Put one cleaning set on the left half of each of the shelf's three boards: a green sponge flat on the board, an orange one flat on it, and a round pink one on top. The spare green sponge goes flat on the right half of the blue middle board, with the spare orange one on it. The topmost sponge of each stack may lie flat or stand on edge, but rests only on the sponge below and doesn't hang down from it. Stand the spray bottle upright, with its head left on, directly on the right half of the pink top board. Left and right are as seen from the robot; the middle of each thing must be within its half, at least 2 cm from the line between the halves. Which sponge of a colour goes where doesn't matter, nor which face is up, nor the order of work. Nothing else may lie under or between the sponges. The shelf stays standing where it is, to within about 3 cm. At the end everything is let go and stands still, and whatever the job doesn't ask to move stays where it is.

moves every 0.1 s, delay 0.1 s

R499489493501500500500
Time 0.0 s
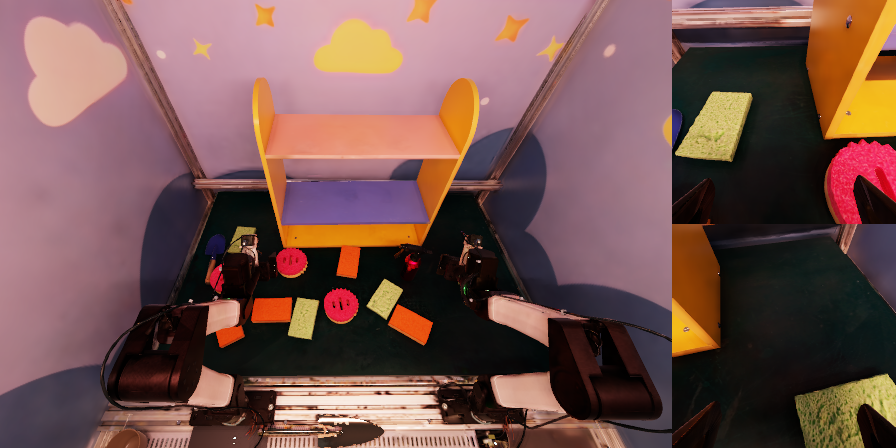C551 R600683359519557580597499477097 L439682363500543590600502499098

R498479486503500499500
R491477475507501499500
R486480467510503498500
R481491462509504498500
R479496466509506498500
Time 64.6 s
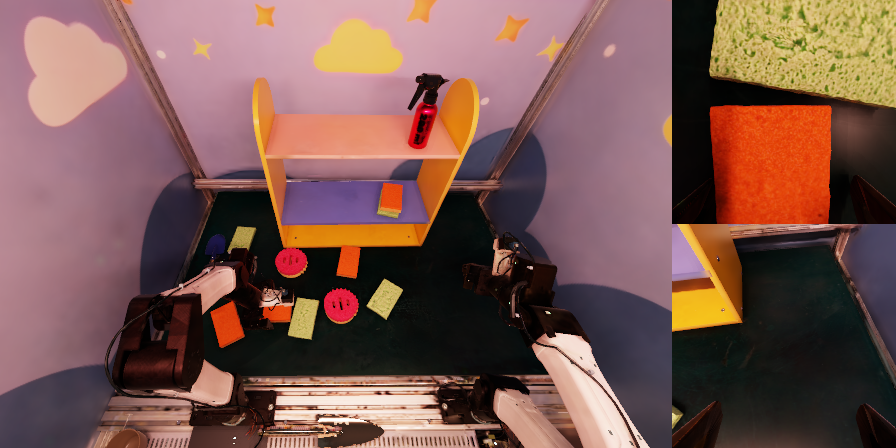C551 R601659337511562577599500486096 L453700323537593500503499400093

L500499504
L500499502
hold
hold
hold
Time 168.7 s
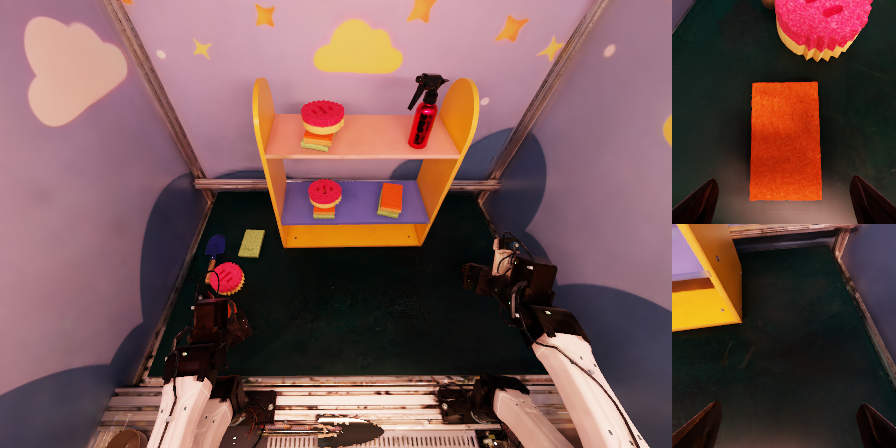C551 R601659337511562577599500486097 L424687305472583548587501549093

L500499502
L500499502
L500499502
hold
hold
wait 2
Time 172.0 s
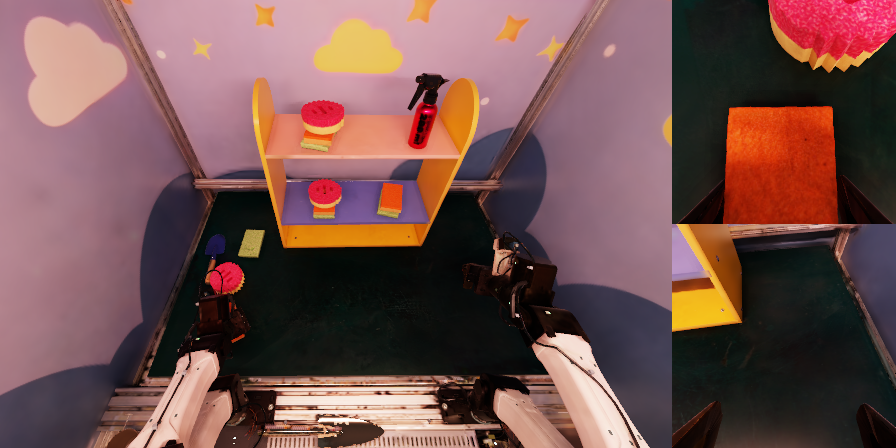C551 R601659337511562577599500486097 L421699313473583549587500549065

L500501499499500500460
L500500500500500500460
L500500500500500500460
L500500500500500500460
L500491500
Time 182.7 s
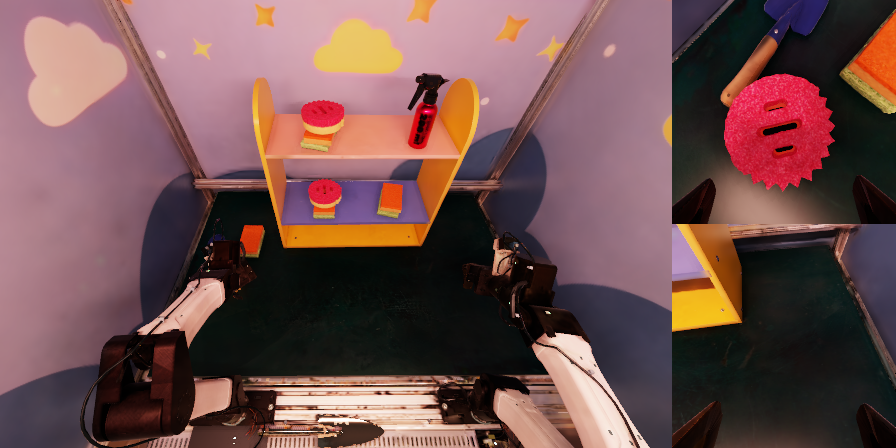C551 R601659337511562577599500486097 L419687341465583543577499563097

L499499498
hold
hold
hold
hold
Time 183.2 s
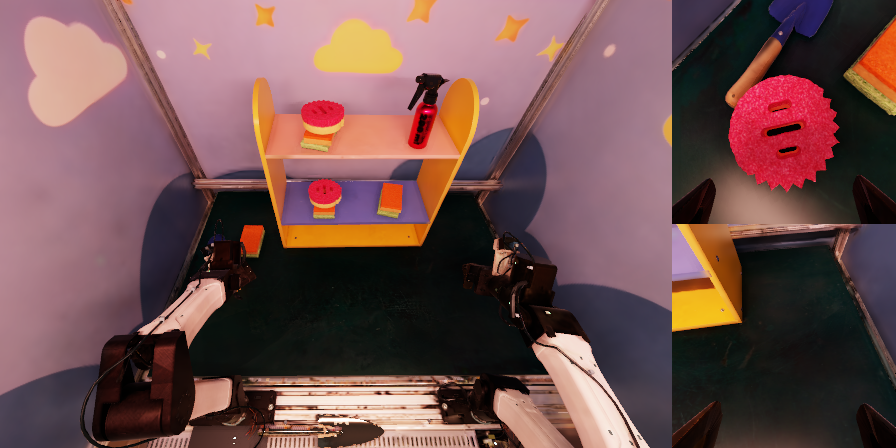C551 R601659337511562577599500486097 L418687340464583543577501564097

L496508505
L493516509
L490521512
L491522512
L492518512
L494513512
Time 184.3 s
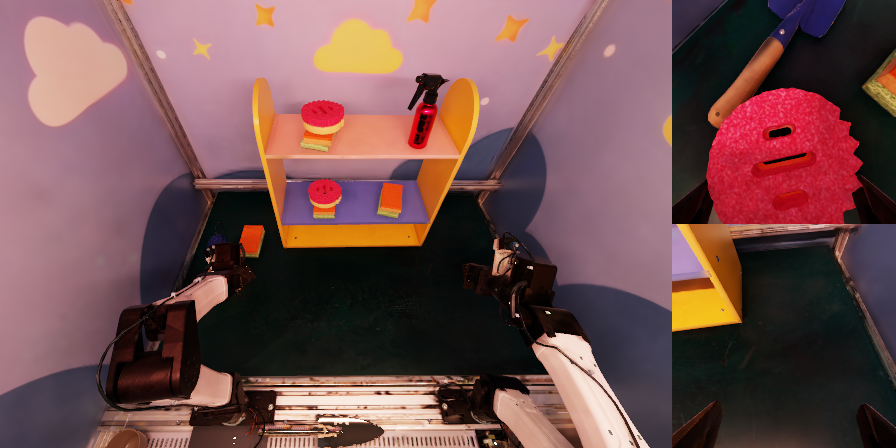C551 R601659337511562577599500486097 L414695345462582543576502565097

L498511506499503498500
L499508505499503498500
L500505505500503498500
L501504504500502498500
L501505504500502498500
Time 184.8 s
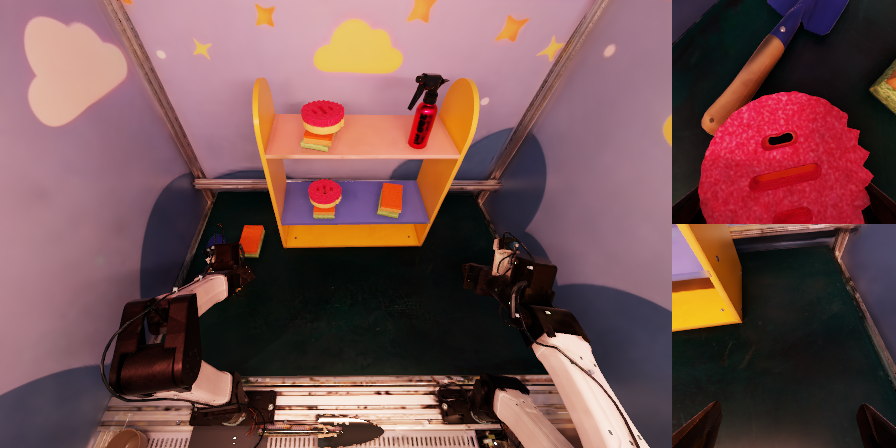C551 R601659337511562577599500486097 L414697346462582542576502565097

L501505503499502498500
L501504503
L501502503
L501499503
L500498503
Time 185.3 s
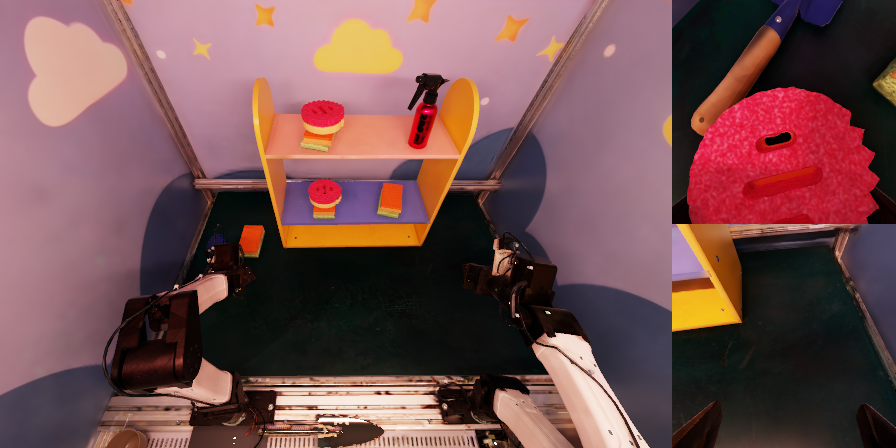C551 R601659337511562577599500486097 L414699346464583542577501564097

L499497503
L499497503
L499497503
L499498502
hold
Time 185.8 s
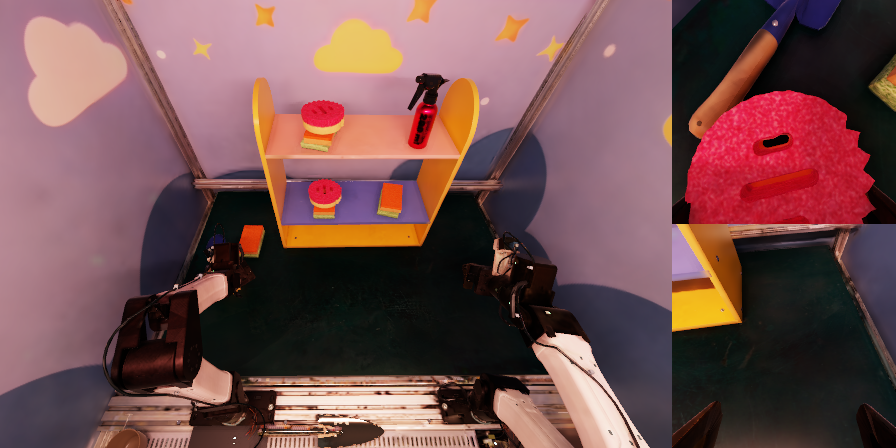C551 R601659337511562577599500486097 L414698346464583542577501563097

hold
hold
L500500500500500500460
L500500500500500500460
L500500500500500500460
L500500500500500500460
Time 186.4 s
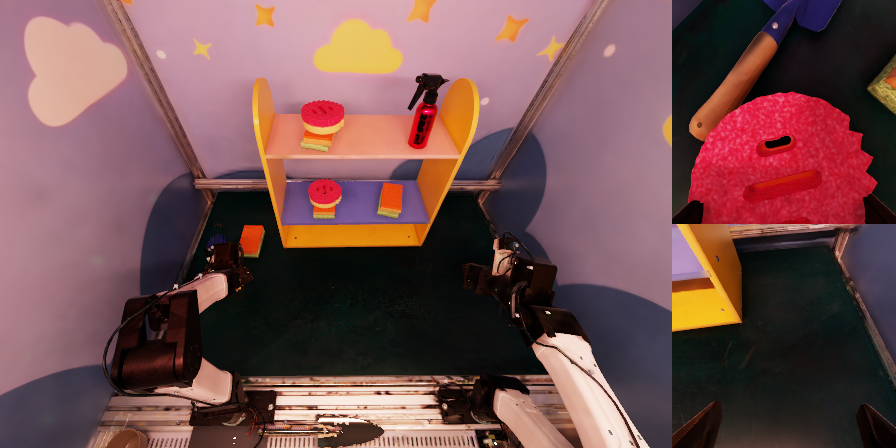C551 R601659337511562577599500486097 L414698347464583542577501564084

L500500500500500500460
L501490499
L503480499
L512469498
L521461496501501500490
L518471493
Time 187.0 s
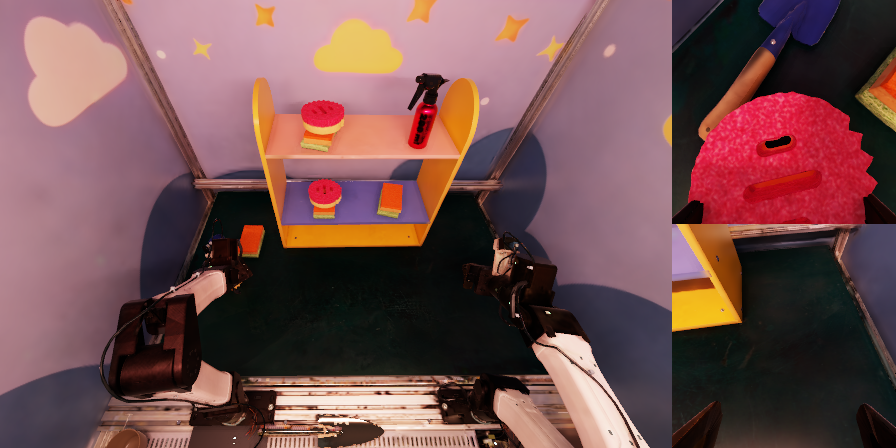C551 R601659337511562577599500486097 L415693348465583544578500563084

L511485490
L501498487496497500490
L499501489496497501490
L498499492498497501490
L499498494
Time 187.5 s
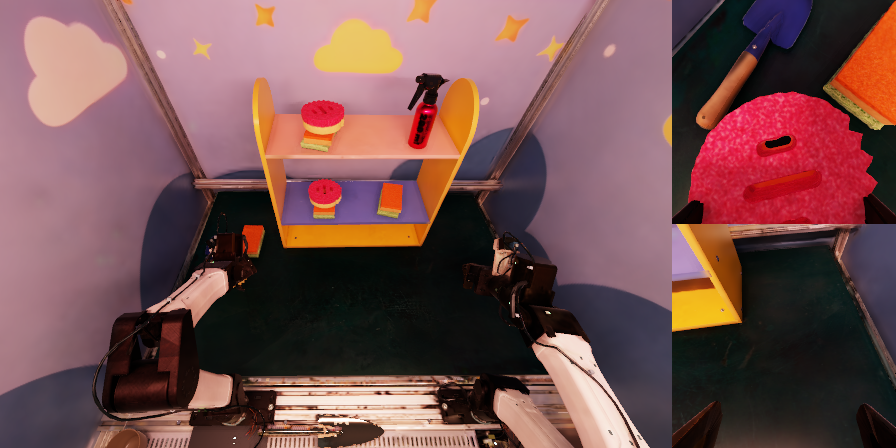C551 R601659337511562577599500486097 L419688347467583544579499561084

L498497496
L498496497
L499496499
L499497500
hold
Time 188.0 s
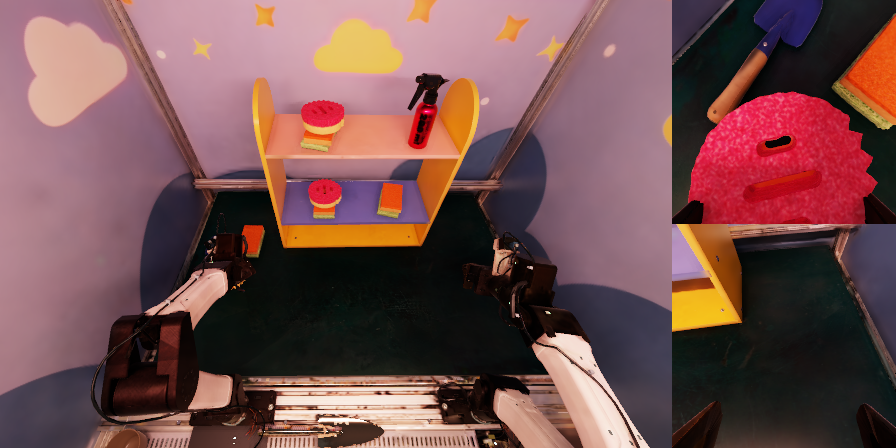C551 R601659337511562577599500486097 L419687346465583543577500563084

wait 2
L506488508500503500490
L512476515500504500490
L509472528501506500490
L504478534500507500490
L499493530496506500490
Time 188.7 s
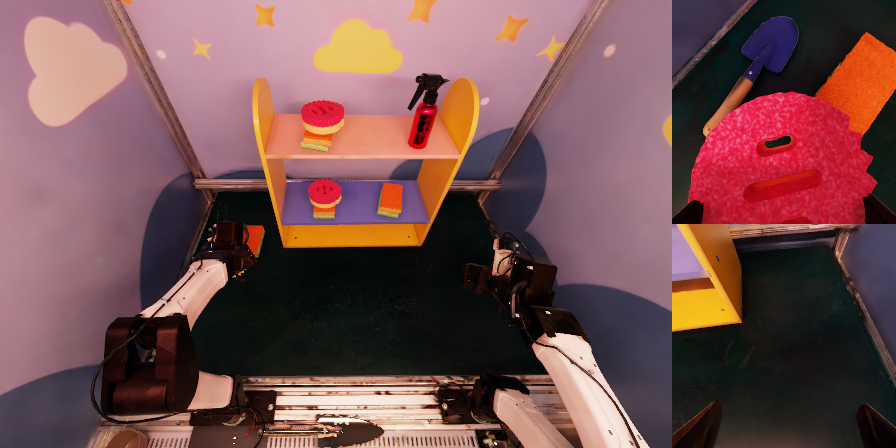C551 R601659337511562577599500486097 L420677353466581548579498561084

L500507532494508500490
L501511535494508499490
L501512537495508499490
L507512539496507498490
L511513538497506498490
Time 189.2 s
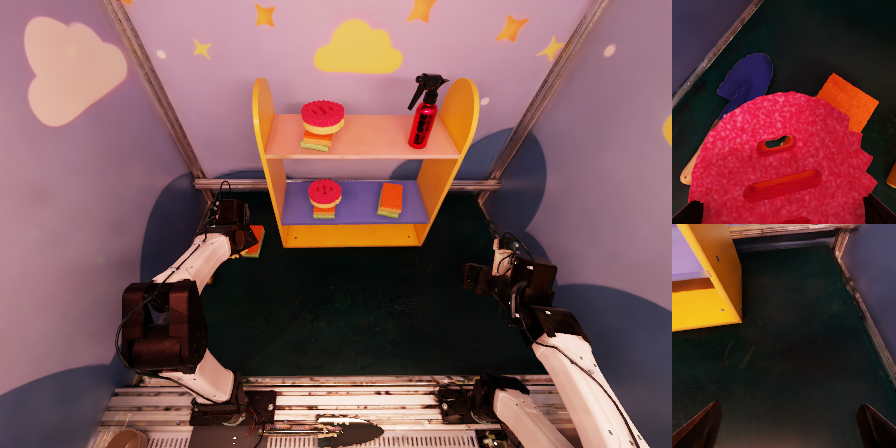C551 R601659337511562577599500486097 L420675368467581548582500557084

L514515535497506498490
L512515523497505498490
L515518516496505498490
L515521512496504498490
L515522513497503498490
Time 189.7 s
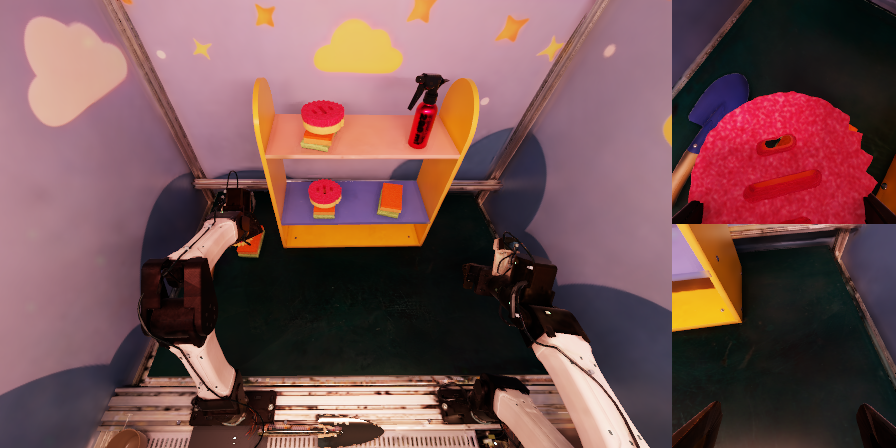C551 R601659337511562577599500486097 L421677379468581549584500555084

L514523512497502498490
L511519511
L508516509
L506516507
L505517506
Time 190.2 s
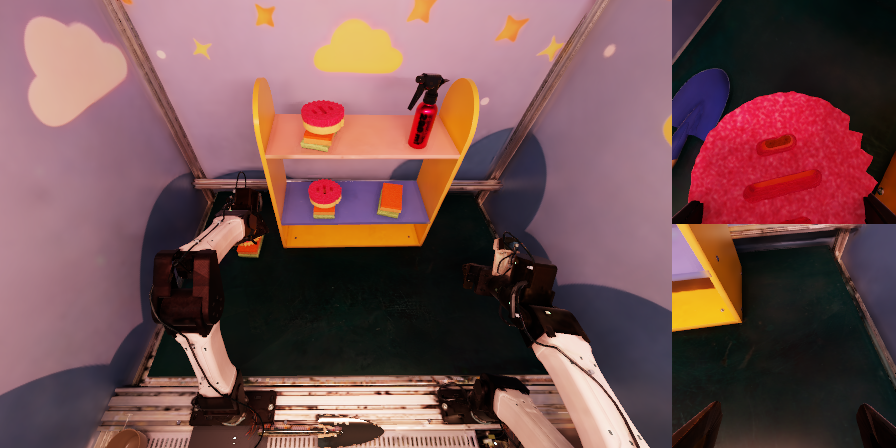C551 R601659337511562577599500486097 L425681382469583547585501553084

L505519506
L504519505
L504518504
L504517502
L504517501
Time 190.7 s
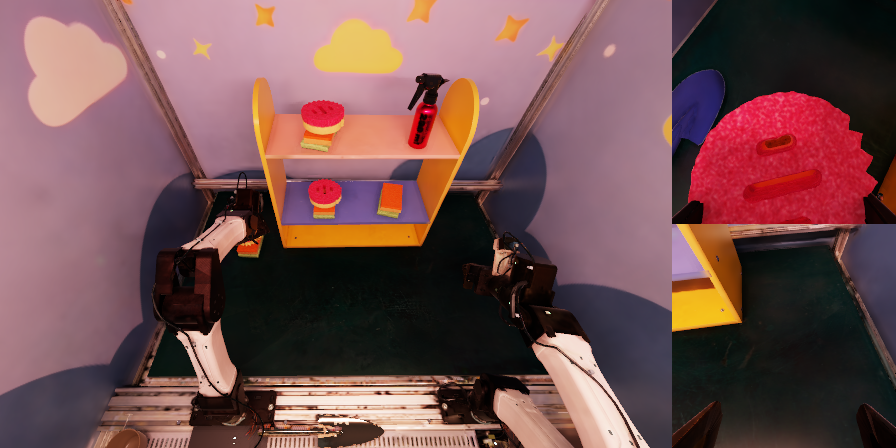C551 R601659337511562577599500486097 L425682384469582548584500554084

L504517500
L504517500
L504517500
L504516499
L503511498
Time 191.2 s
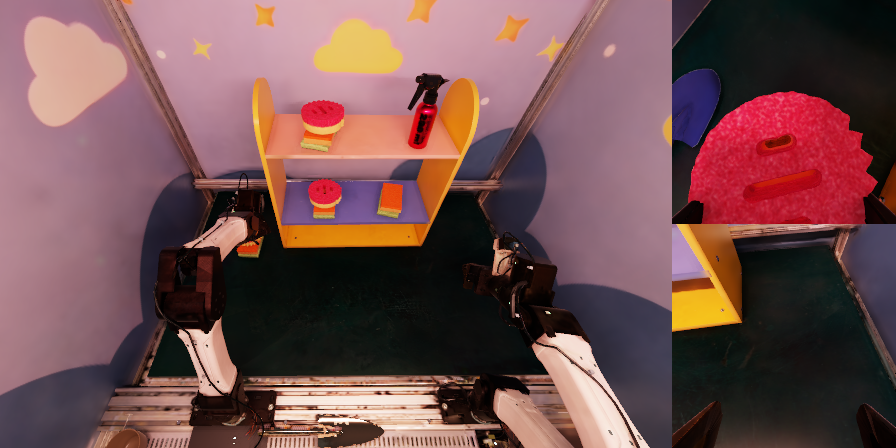C551 R601659337511562577599500486097 L425685384470583547585501553084

L501504500
hold
L501498501
L501499500
hold
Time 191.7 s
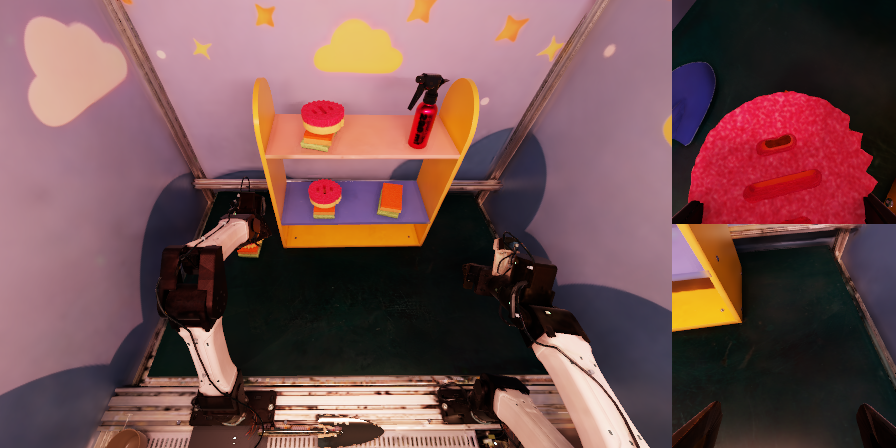C551 R601659337511562577599500486097 L426687384470583547585501553084

hold
L500499500500501500515
L500499500500501500515
L500499500500500500512
hold
hold
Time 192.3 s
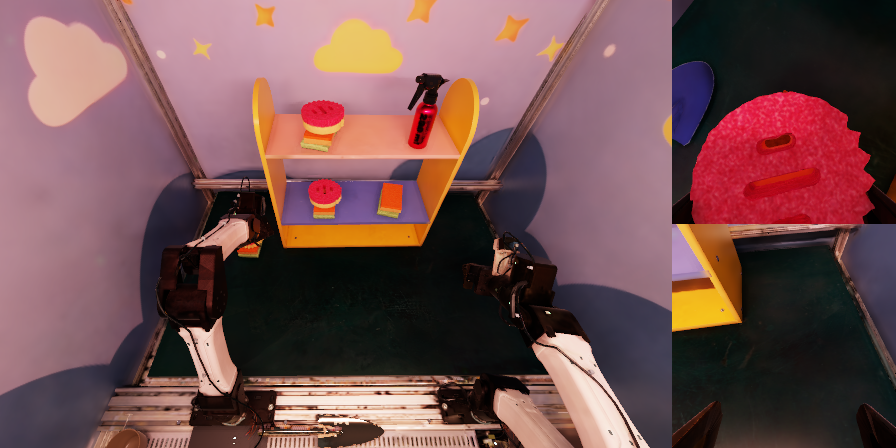C551 R601659337511562577599500486097 L426687384470583547585501553097

hold
L501486492
L503474484501501500500
L492458470503501501500
L482445460505502503500
L474450460506504504500
L468462463506505505500
L467478466505506505500
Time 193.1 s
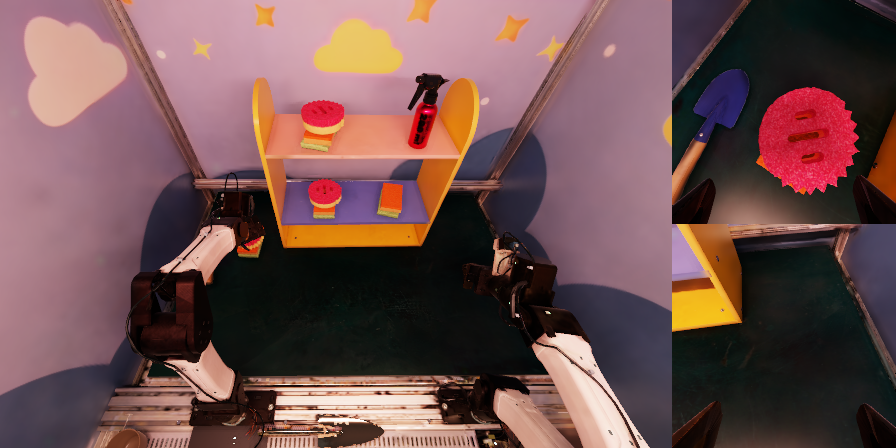C551 R601659337511562577599500486097 L421672373470579553586498552097

L479488477503506504500
L485490478508510506500
L489491475513513507500
L491492474514514507500
L494492478518516508500
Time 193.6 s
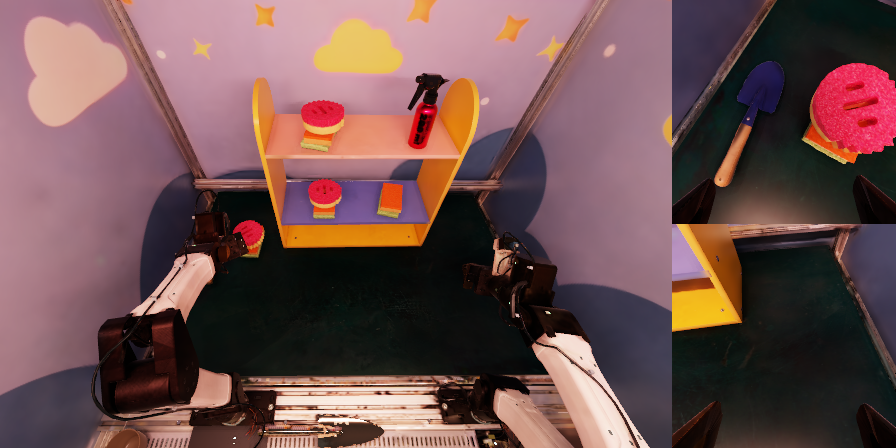C551 R601659337511562577599500486097 L413672357470576557589500546097

L501495485521519508500
L510505486522522508500
L514507492524523508500
L518503508525524508495
L519499519527523507495
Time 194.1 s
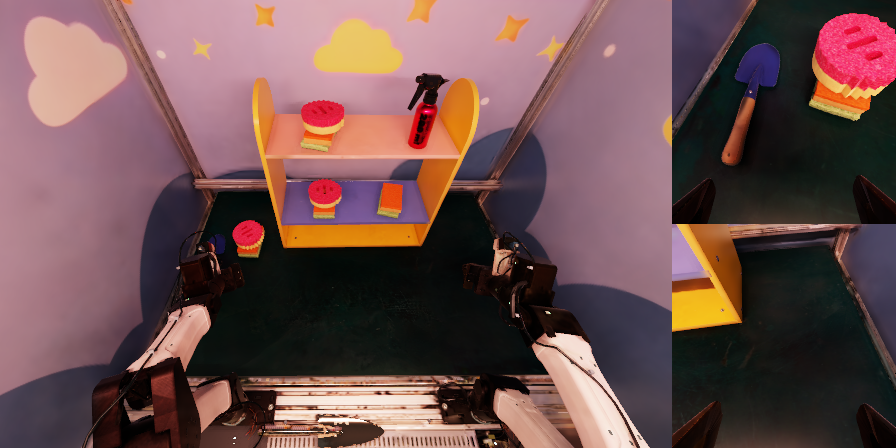C551 R601659337511562577599500486097 L414682344480565573596498528096

L520492536526521507500
L518491544524518506500
L514484542522514505500
L512480539520511505500
L509477536519509505500
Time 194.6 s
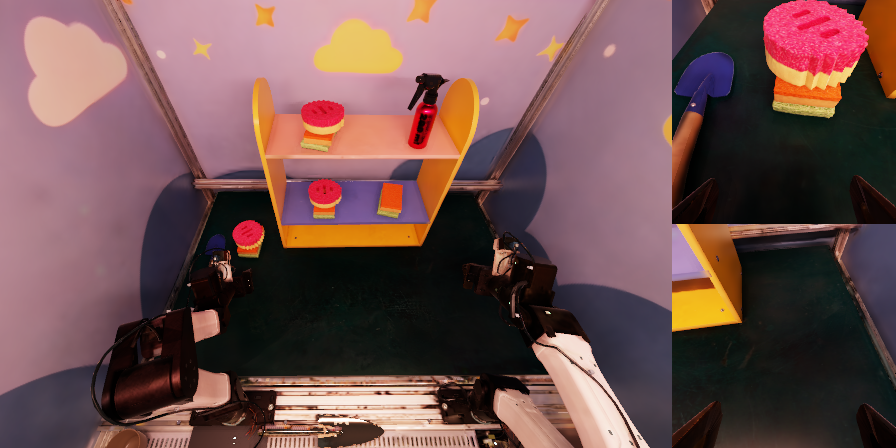C551 R601659337511562577599500486097 L420692352495553584600497508093

L507480534516507504500
L505481531514506504500
L504481527512505503500
L504482523511504503500
L504485520510504503500
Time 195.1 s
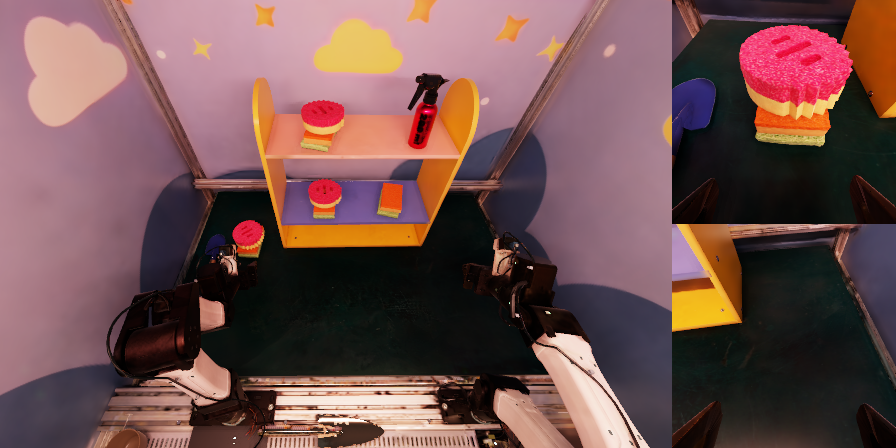C551 R601659337511562577599500486097 L422692360499546589600498502093

L504487519509504502500
L503488518508504502500
L503487519508504502500
L503486516508503502500
L504487512507503502500
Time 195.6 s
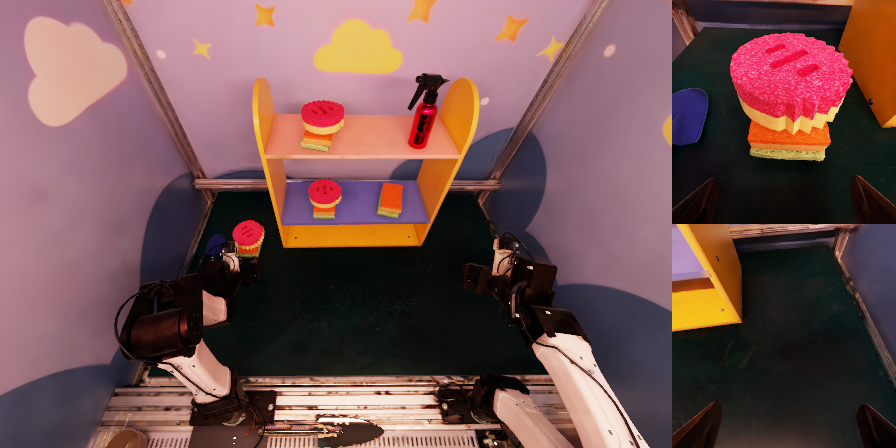C551 R601659337511562577599500486097 L423692364501543590600498500093

L503487510507503502500
L502487509506502502500
L502488509506502502500
L502488508506502502500
L501489508505502502500
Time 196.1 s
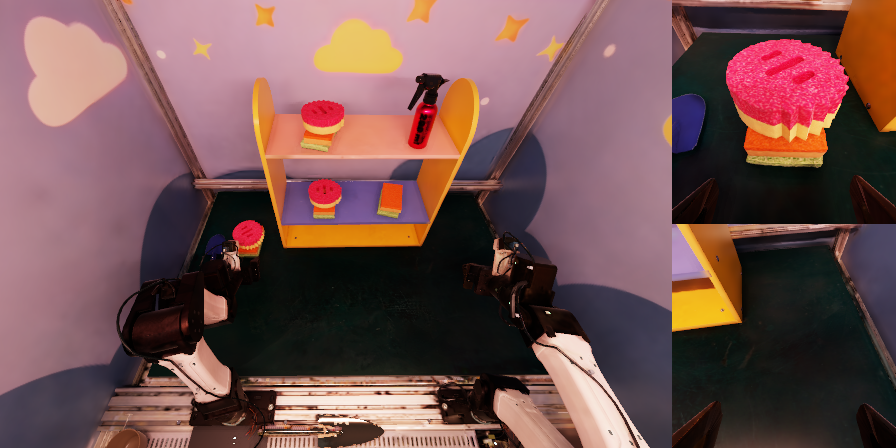C551 R601659337511562577599500486097 L423692365501541591600498499093

L501492505503501501500
L501495503
hold
hold
hold
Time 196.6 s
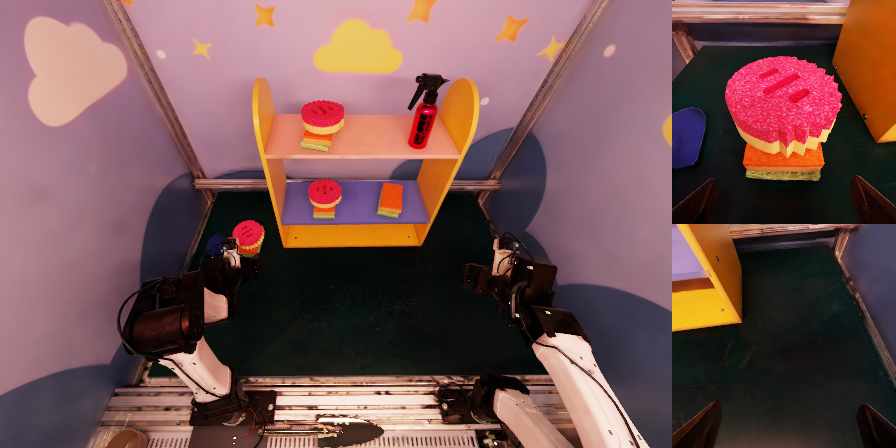C551 R601659337511562577599500486097 L424689367502538593600499498093

hold
L500507508
L501513515500501500500
L501517519
L500517516
L500511513
L499507511
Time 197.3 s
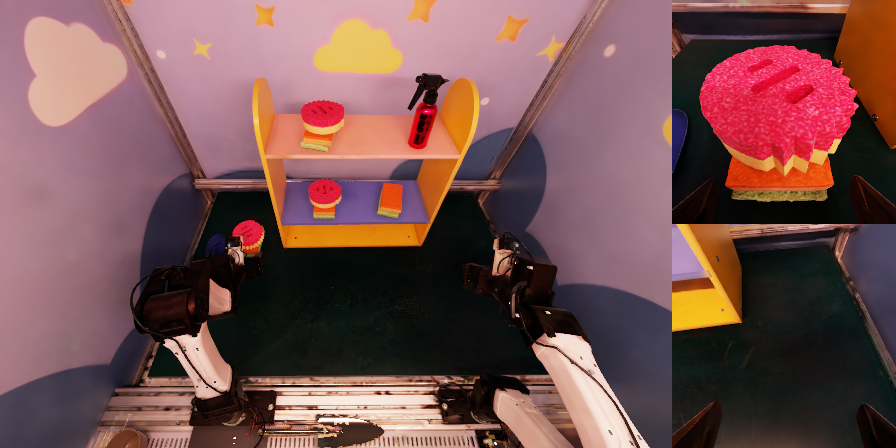C551 R601659337511562577599500486097 L424694373504539592600499496093

L498507509
L498507506
L497508506
L498508506
L497509506
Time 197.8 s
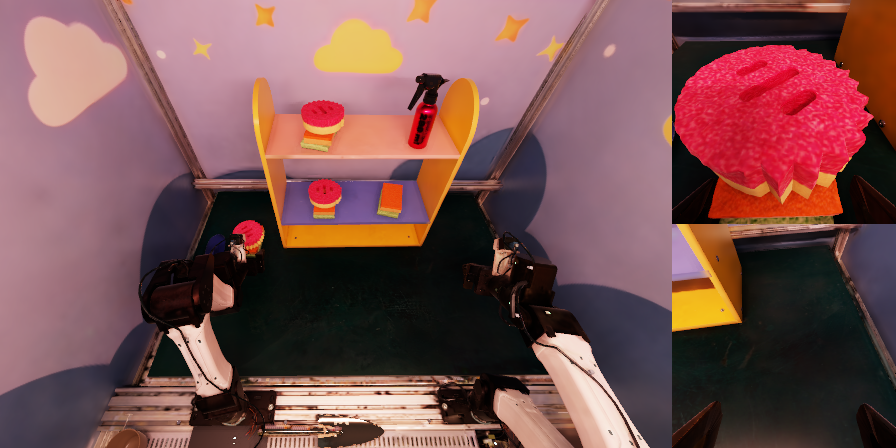C551 R601659337511562577599500486097 L425696376505538593600499495093

L497508504
L496506502
L496504500
L496504500
L496504499
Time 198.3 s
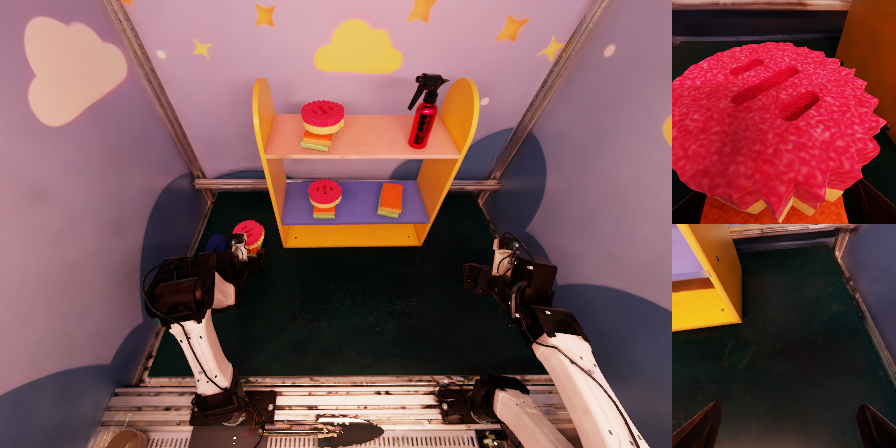C551 R601659337511562577599500486097 L425697378505537593600500495093

L496504499
L497504499
L498503499
L499502499
hold
